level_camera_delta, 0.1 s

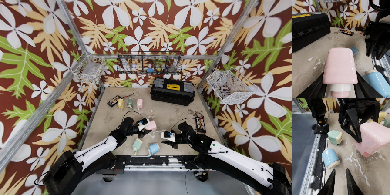R 115 665 162, -81 58 8, 9 0 100, 26. L 22 654 247, 87 38 31, 34 -2 -94, 54. Camera 795, 0 78 63, 100 0 0

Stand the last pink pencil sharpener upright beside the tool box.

R500500500500500500499 L498507548504477494459
